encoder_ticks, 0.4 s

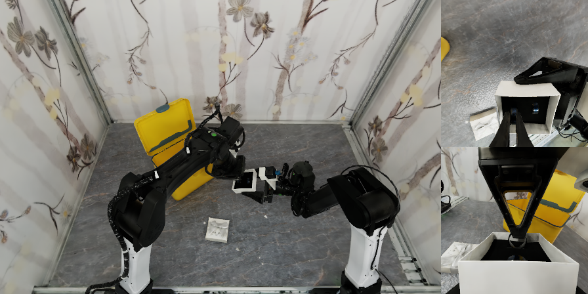R joints 20 114 41 66 -61 -16, 335 -24 123, 16 98 -8, 98 -14 16, 68. L joints -35 111 99 -59 18 -28, 336 9 161, 10 -41 -91, -22 -90 38, 7. Camera -137 79 879, 64 -1 -77, -1 -100 1
2274,3347,2512,2800,1358,1868,68,1652,3306,3177,1381,2248,1733,7

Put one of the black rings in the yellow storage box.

2274,3347,2512,2800,1358,1868,65,1787,3202,3071,1568,2200,2043,0
